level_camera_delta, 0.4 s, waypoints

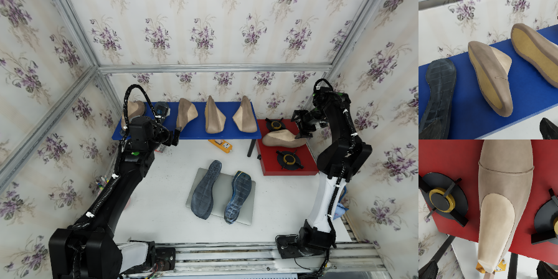R 439 607 587, -20 94 29, 1 30 -96, 94. L -162 492 488, 25 33 91, 95 12 -30, 94. Camera 789, 1 76 65, 100 -1 0

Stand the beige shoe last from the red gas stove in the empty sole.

R509576506482501503501 L620499462523528519500
